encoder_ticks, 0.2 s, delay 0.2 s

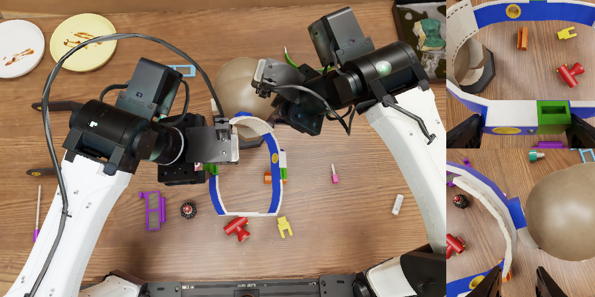R joints 21 95 104 -79 -26 -46, 312 -53 276, 15 52 -84, 95 -30 -2, 26. L joints -23 82 93 -83 24 64, 233 74 281, 9 -48 -87, -99 1 -11, 60. Camera 36 34 888, 33 1 -94, -3 -100 -3
2285,3134,3230,1153,1747,1526,26,1781,2979,3101,1105,2317,2775,60

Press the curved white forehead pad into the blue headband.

2285,3137,3234,1141,1729,1519,26,1781,2979,3101,1113,2315,2774,19
